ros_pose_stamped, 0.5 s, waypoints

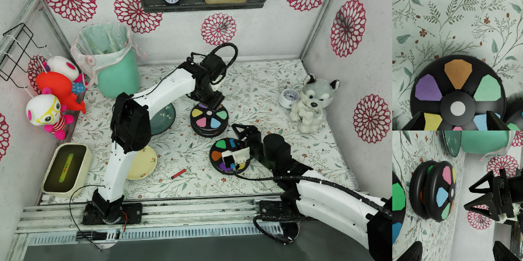R 234 -132 137, 78 57 -28, 22 16 96, 71. L 390 -49 128, 31 -22 -93, -60 -80 0, 64. Camera -198 -1 832, 55 1 -84, -1 -100 -2
right_pose: {position: {x: 0.2343, y: -0.1320, z: 0.1371}, orientation: {x: 0.363, y: 0.712, z: 0.535, w: 0.272}}
right_gripper: {position: 0.0707}
left_pose: {position: {x: 0.3899, y: -0.0487, z: 0.1278}, orientation: {x: 0.931, y: -0.310, z: 0.184, w: 0.060}}
left_gripper: {position: 0.0639}

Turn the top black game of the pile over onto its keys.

right_pose: {position: {x: 0.2351, y: -0.1312, z: 0.1409}, orientation: {x: 0.363, y: 0.708, z: 0.540, w: 0.274}}
right_gripper: {position: 0.0700}
left_pose: {position: {x: 0.3894, y: -0.0492, z: 0.1278}, orientation: {x: 0.930, y: -0.312, z: 0.183, w: 0.059}}
left_gripper: {position: 0.0638}
